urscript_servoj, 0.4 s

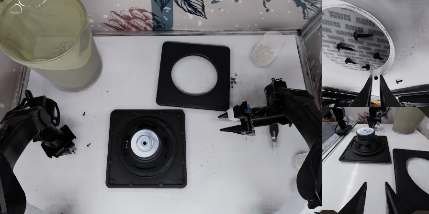R joints -6 118 77 -67 -60 -109, 335 -193 98, -6 88 -48, 100 6 -1, 41. L joints 12 108 63 -58 8 -30, 260 333 15, -20 -17 -96, 68 -73 -1, 17. Camera 147 2 848, 31 1 -95, 0 -100 -1
servoj([-0.0993, 2.0571, 1.3516, -1.1737, -1.0434, -1.9057]) # right
rq_move(144) # right
servoj([0.2028, 1.8832, 1.0909, -1.0159, 0.1468, -0.5316]) # left
rq_move(209) # left

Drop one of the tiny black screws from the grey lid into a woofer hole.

rq_move(146) # right
servoj([0.2045, 1.8766, 1.0966, -1.0278, 0.1495, -0.5289]) # left
rq_move(212) # left
